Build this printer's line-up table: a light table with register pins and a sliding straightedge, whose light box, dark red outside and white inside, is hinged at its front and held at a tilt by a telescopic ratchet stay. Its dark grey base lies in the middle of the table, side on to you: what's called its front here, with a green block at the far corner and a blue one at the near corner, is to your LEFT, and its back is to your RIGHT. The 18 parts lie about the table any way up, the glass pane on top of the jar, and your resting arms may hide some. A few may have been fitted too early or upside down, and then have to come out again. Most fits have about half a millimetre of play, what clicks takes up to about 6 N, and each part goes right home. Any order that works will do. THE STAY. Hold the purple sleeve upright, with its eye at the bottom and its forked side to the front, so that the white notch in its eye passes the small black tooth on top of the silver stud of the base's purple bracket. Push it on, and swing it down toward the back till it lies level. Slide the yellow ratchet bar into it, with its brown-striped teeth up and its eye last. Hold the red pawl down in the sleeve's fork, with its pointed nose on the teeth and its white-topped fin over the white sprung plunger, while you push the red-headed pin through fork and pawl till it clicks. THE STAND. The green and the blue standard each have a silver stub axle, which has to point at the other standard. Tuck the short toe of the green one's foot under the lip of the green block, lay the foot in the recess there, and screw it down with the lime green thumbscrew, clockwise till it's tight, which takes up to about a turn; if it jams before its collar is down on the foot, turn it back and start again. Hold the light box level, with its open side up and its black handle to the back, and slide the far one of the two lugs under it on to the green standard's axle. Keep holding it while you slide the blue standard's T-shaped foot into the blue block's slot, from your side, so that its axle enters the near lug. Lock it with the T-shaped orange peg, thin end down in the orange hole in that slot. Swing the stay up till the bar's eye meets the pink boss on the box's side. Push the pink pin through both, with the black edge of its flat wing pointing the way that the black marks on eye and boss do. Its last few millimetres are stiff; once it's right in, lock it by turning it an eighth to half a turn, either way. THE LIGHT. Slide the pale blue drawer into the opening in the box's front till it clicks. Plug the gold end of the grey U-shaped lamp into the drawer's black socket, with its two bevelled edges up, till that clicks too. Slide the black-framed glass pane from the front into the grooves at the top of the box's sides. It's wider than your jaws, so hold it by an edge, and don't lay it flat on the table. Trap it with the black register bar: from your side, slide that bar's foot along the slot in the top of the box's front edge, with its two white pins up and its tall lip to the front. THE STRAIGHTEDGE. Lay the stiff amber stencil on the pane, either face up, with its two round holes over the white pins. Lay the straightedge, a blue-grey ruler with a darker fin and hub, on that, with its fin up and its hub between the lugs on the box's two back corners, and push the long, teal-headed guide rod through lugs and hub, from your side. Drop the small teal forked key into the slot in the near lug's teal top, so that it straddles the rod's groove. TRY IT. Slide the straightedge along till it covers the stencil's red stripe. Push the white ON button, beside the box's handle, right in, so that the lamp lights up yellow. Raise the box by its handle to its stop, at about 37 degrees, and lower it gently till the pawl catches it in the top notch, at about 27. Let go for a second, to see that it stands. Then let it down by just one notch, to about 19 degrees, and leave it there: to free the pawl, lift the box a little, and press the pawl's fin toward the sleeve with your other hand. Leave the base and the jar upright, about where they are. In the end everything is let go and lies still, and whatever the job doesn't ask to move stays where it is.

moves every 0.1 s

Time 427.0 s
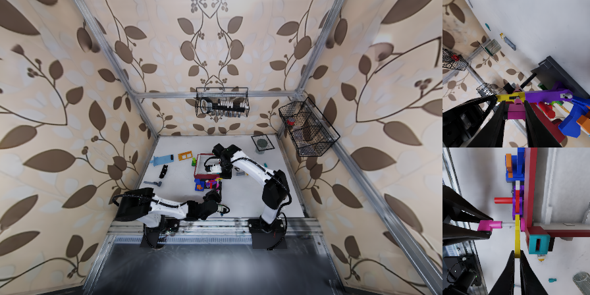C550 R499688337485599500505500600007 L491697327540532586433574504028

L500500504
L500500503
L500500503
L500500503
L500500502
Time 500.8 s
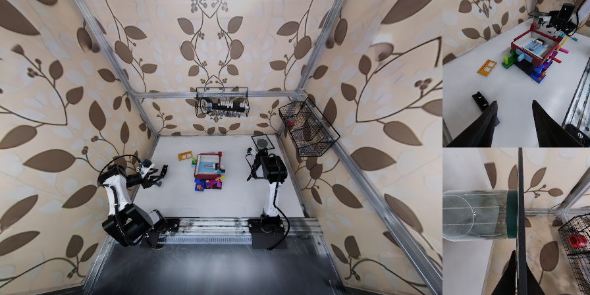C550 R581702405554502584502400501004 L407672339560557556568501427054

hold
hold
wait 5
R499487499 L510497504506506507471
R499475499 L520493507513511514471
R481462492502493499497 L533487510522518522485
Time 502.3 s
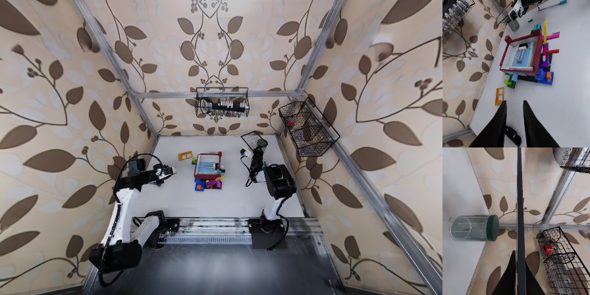C550 R561684396530499595498400499004 L431667342563553556522558421025

R429449473511472496497 L538472530549516517500
R429450472511472496497 L540468530552517515500
R429450471512472495497 L540464529555516510500
R429451470512472495497 L541460528557516507500
R429453469511473495497 L540459526555515502500
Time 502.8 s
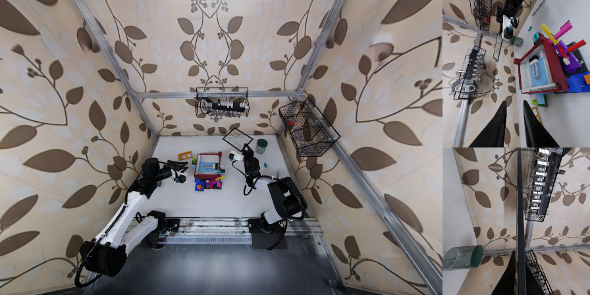C550 R533667387494487599495401487004 L449663348574530560494592461025

R430454469511473496497 L540457524554514499500
R431452469513473496497 L537456520551513496500
R432447470514474497497 L535454515550512493500
R440446473515477499497 L532451509548512490500
R448447474514480500497 L531451505546513488500
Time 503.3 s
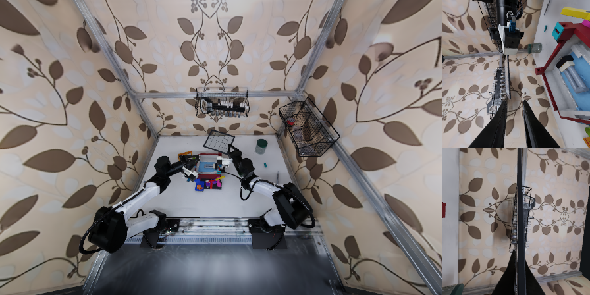C550 R506655377460481590495403477004 L465659358585503553493600506025

R469459482512487501497 L520458499535509490500
R485469488509493502497 L510463494526505492500
R496476492507497503497 L502466491519502494500
R498476493507498504497 L501475492513501495500
R499475493508498504497 L500483494509501497500
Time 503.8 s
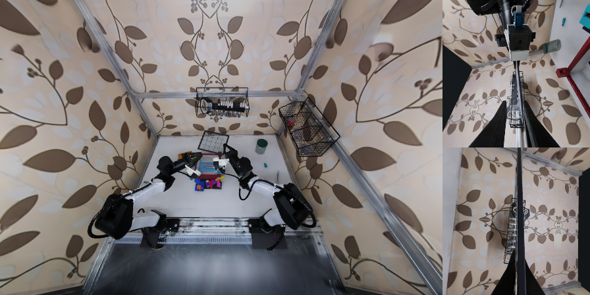C550 R501653375453480586495403475004 L469652358587487547500596528025

R499474493508499505497 L500486495507501497500
R500474494508499505497 L500490496505500498500
R500477495507499505497 L500493497503500499500
R501484496505500503497 L500497498
R501493498
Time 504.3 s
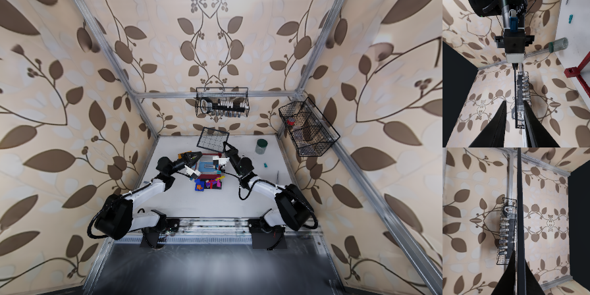C550 R500646374453472584499405468004 L469649357588482545502594533025

hold
R499503501
R499504501
R499504501
R499504501
R499504501
R499504501 L500502501
R500504501 L500502501
R500504501 L500502501
R500504501 L500502501
R500504501 L500502501
R500504501
R500503501
R500504501
R500504501
R500503501 L508498505500500500505
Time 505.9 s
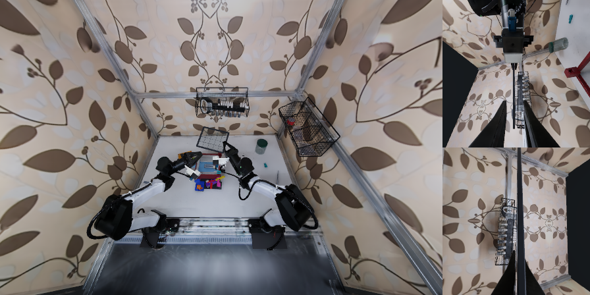C550 R500645373453471583499406467004 L469649357588483545502594533026

R500503501 L516495509501500499505
R500503501 L515495509
R500503501 L513491511
R500502501 L511487511503498499500
R500502501 L513486511503499498500
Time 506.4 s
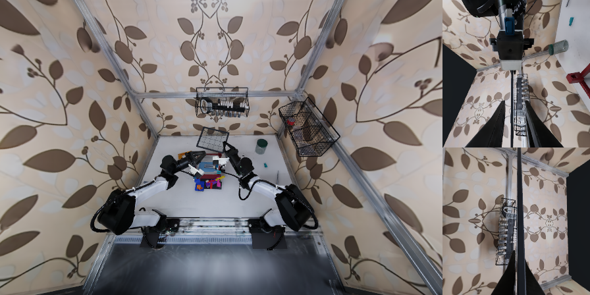C550 R500646373453472583499405467004 L474649358588483544502595532029

R500502501 L514489512
L509493510
L508492509
L507490508502498499500
L509491508
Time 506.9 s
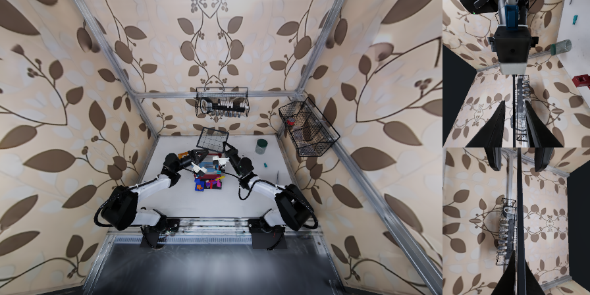C550 R500646373453472584499405468004 L478648360588483544502595532029

L509492508
L509494509
L509494510
L507494509
L505494507
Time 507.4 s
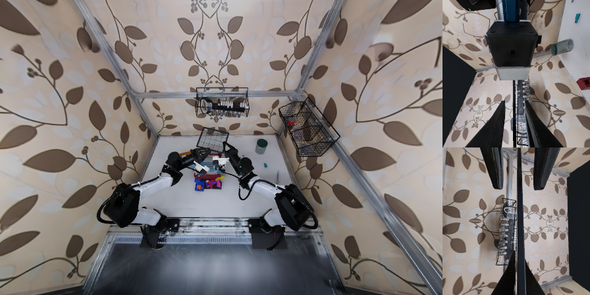C550 R500646373453472584499405468004 L481647362588483544502595532029

L503494505
L502494504
L502494504
L502494504
L502495504
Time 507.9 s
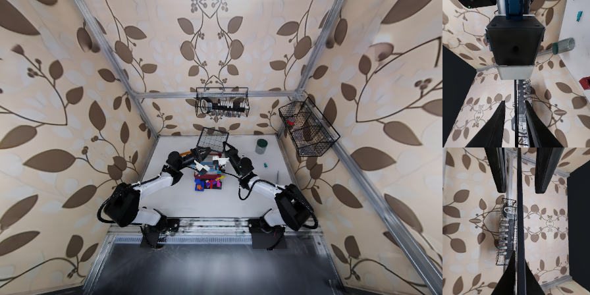C550 R500646373453472584499405468004 L481646363588482545502594533029

L501497503
hold
hold
L500499500500500500471
L500499500500500500471
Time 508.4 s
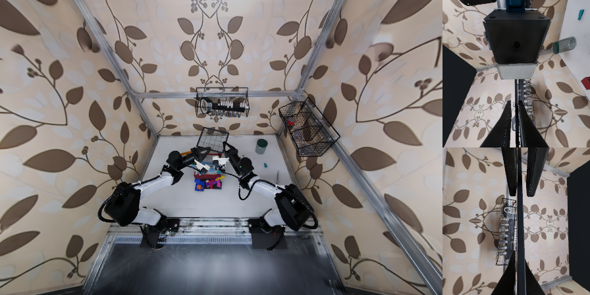C550 R500646373453472584499405468004 L481646363588482545502594533008

L500500500500500500489
hold
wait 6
R500501500500500500517
R499501501500500500517
R499501501500500500513
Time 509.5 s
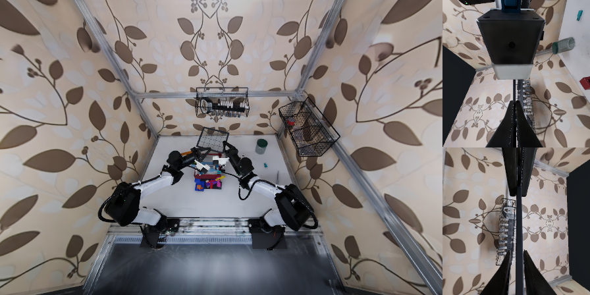C550 R500646373453472583499405468019 L481646363588483545502595532004

R499501501 L500498499
R505504491 L492492500491501495497
R511507480 L484485501480502490497
R520512469497500498500 L474477501466503484497
R526510463495501496500 L466467500458504479497
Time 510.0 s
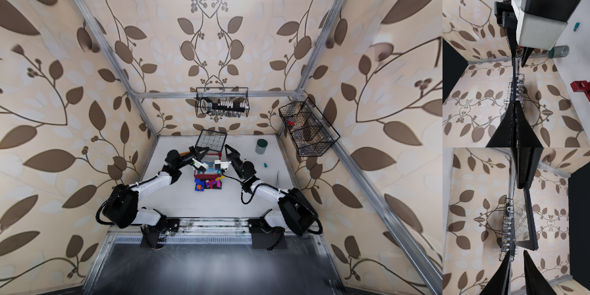C550 R504649368452474584498405469019 L477645365587486548509599512004

R527509468489502492500 L463463499452504475497
R525518477482503488500 L465469498449505473497
R523531487474504484500 L467480498445506473497
R522542493468505482500 L468488499444506472497
R525542493464505484500 L468493499444506471497
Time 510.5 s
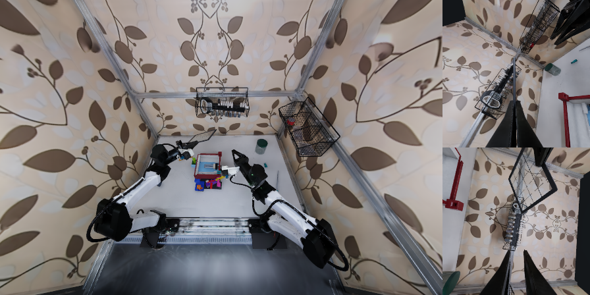C550 R514648358452493588487402484019 L463635367583489555539581457004

R529541490462505487500 L468495497445505470497
R533543485457506491500 L468499496446505469497
R535545480453506495500 L468501495447504468497
R538548474447506502500 L468508495448504467497
R541550468443507508500 L469515494448504466497
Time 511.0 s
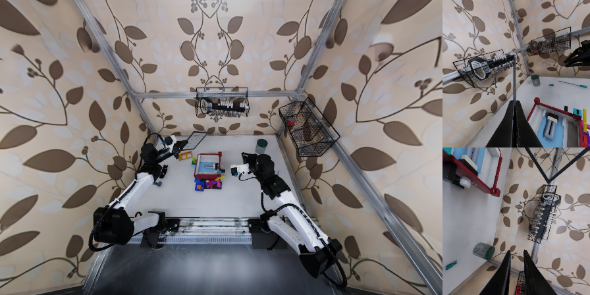C550 R529655355463534586481406529019 L449637369580496560560521423004

R538550464442508516500 L470527494448503465497
R532549460444508523500 L470532494449503465497
R525546457448508529500 L470534494452502464497
R520537456453508533500 L470534495454502464497
R514528458460510537500 L471540496455501463497
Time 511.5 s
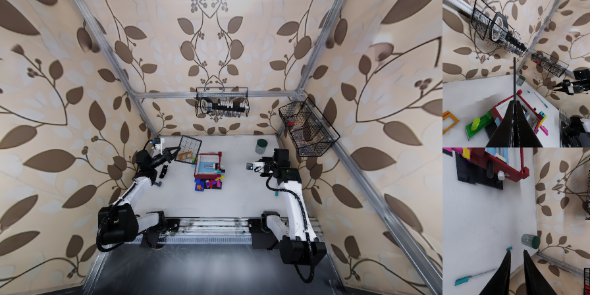C550 R548669347464569562513438577019 L435652369577502564555446436004

R511521460465511540500 L472545497455501463497
R508516462470513543500 L472549496456501462497
R508512465474514545500 L472548496459500462497
R504509468479515545500 L474547496462500463497
R501508470482515545500 L476545495465500465497
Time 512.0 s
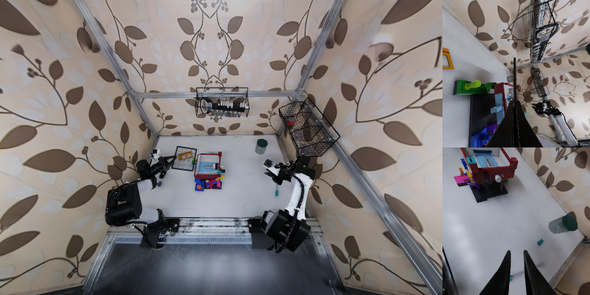C550 R560676338448567553555479581019 L422677371574505567519403486004

R491503476488509534500 L488534494478501475497
R484497483493503524500 L498524492488502484497
R479492488496498515500 L504507492498503492497
R481493489496498513500 L503497492502503497497
R483495490496499511500 L503494493503502499497
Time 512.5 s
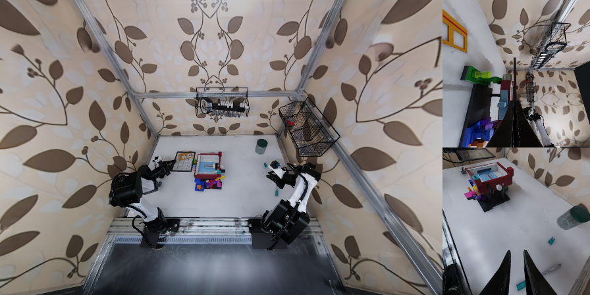C550 R560676335440560553562493578019 L419686371574503567501400503004

R485495491496499511500 L503496493502502499497
R487497492496500509500 L503498493
R490498493496500507500 L502499493
R493500494497500504500 L502500494
R496499496498500502500 L501500497
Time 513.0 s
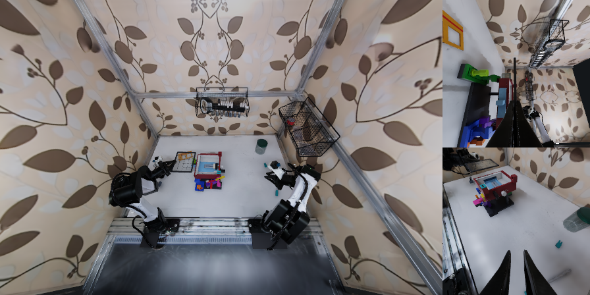C550 R557675333435556552562500578019 L420685370575501566500400501004

R498500498
hold
hold
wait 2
L504503500
L508506499
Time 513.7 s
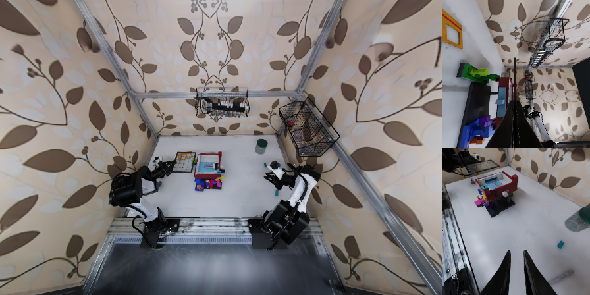C550 R557675333435556551562501578019 L420685369575501566500400501004

L507506500
L507507501
L505506503
L505507503
L505508503
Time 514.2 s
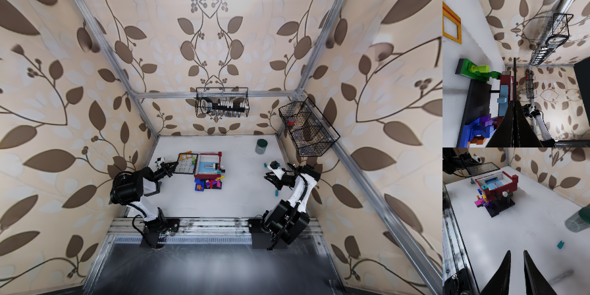C550 R557675333435556551562500578019 L424687368576501565500400501004

L504508503
L503507503
L501504503
L500502503
L500501503
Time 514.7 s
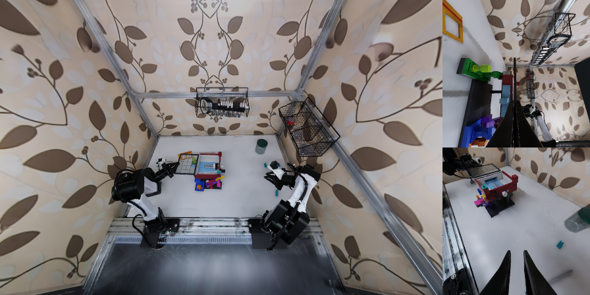C550 R557675333435556551562500578019 L425689368576501565500400501004

L500502502
L500502502
L500502502
L500502501
hold
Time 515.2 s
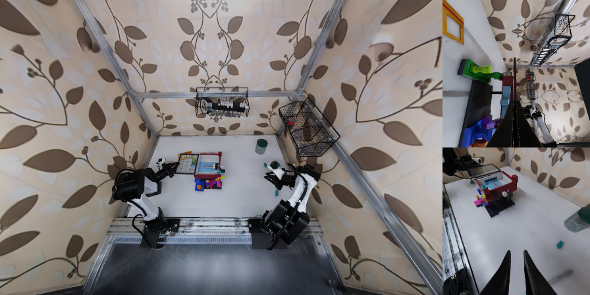C550 R557675333435556551562500578019 L424689369575501566500400501004

hold
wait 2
L502501500
L503502500
L504503500
L504503500
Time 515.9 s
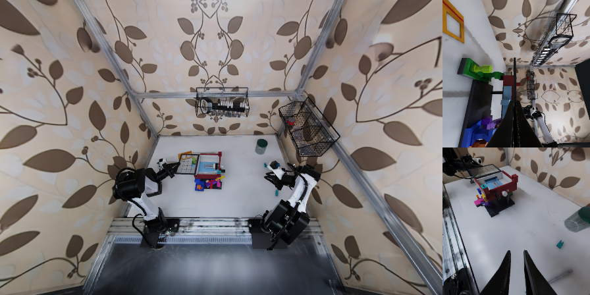C550 R557675333435556551562500578019 L426690369575501566500400502004

L502501500
hold
hold
hold
L501500500501499500497
L503500500
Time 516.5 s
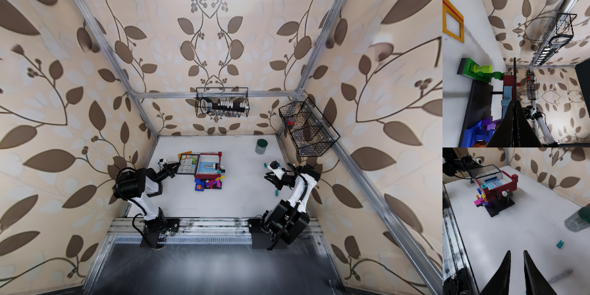C550 R557675333435556551562500578019 L426690369575501566500400501004

L504500500
L504500500
L504500500
L504500500
L505500500
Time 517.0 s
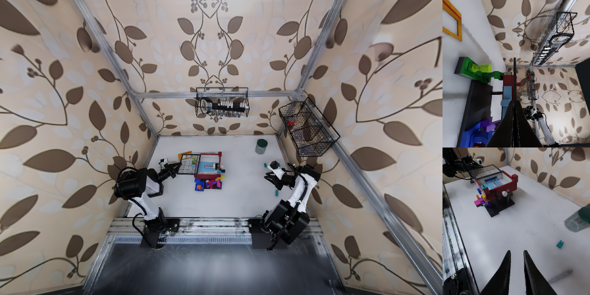C550 R557675333435556551562500578019 L428690369575501566500400501004

L505500500
L503500500
hold
hold
hold
L503500500500500500508
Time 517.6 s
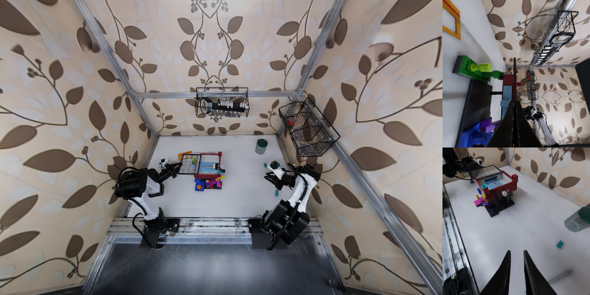C550 R557675333435556551562500578019 L429690369575501566500400501004

L506500500
L508500499
L506500499
L506500500
L507500500
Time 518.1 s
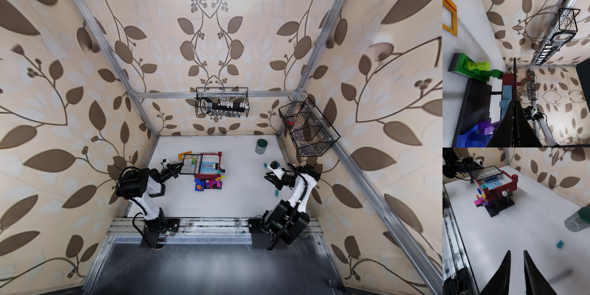C550 R557675333435556551562500578019 L432691369575501566500400501004

L509500499
L506500499
L506500499
L507500500
L509500499
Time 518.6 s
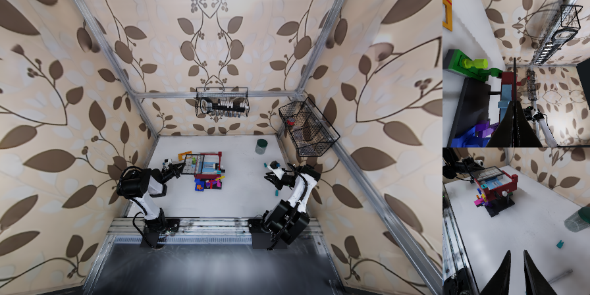C550 R557675333435556551562500578019 L435691368575500566500400501004

L507500499
L506500499
L507500499
L509500499
L507500499
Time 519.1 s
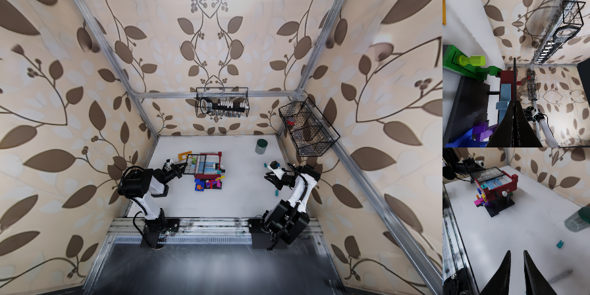C550 R557675333435556551562500578019 L438691368575500566500400501004

L506500499
L507500499
L509500499
L509500499
L510500499
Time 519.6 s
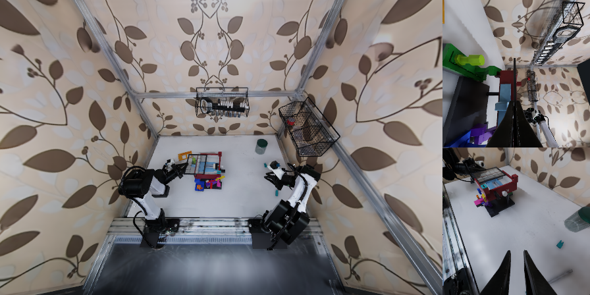C550 R557675333435556551562500578019 L439690368573500568500400501004

L513500499
L500500500500500500500
L500500500
hold
hold
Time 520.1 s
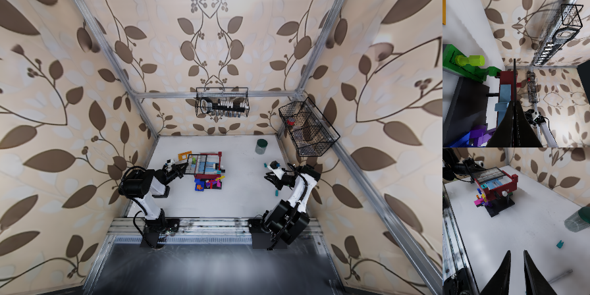C550 R557675333435556551562500578019 L439690368572500569500400501004

L501500500500501500514
L501499500500501500508
hold
hold
L494500494
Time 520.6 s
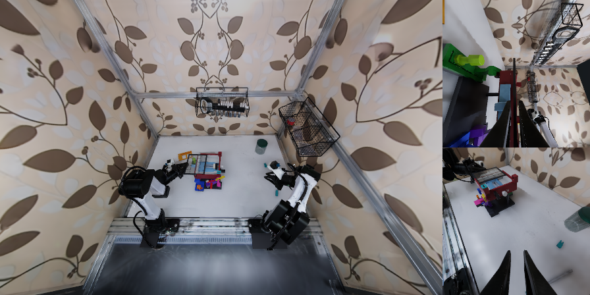C550 R557675333435556551562500578019 L439690368573500568500400500013

L488501489
L484500486500498505500
L482496487502497510500
L486494491503497514500
L488501495500497516500
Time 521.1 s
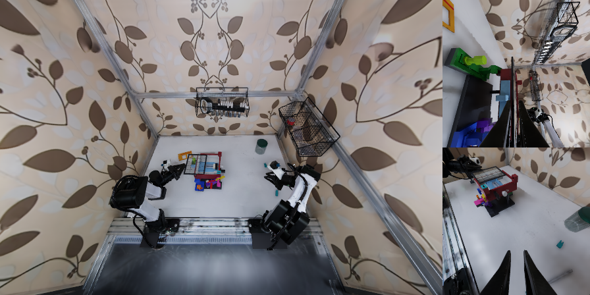C550 R557675333435556551562500578019 L435688364571504570508400498013

L488503498500496517500
L489504500499496518500
L489509502496497519500
L487512503494497520500
L486513502493498521500
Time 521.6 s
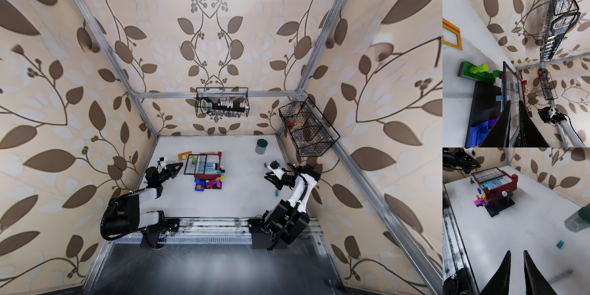C550 R557675333435556551562500578019 L432684364568515571530405492013

L487514501491499522500
L488514500489500524500
L488513499487501526500
L489514497484502530500
L490515495481503533500
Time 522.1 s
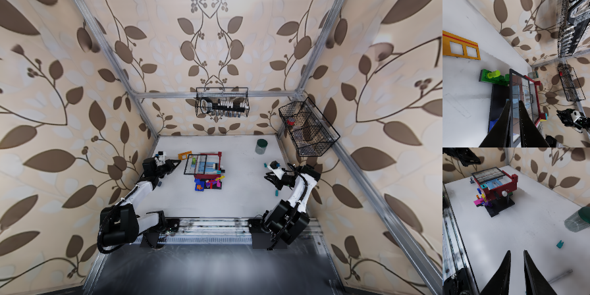C550 R557675333435556551562500578019 L429682367561539569557418497013

L493517493476504537500
L494520492471504540500
L493525490468504542500
L489526486466505543500
L486525482467508544500
